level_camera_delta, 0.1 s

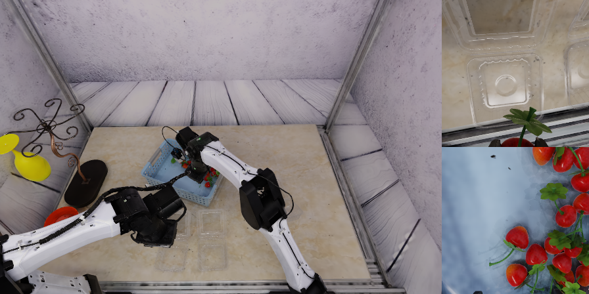R -86 786 548, -9 96 27, 51 -18 84, 43. L -165 736 277, 14 99 8, 99 -13 -11, 21. Camera 874, -1 75 66, 100 1 0

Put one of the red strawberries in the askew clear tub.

R495494508504501502499 L500498501500499501490
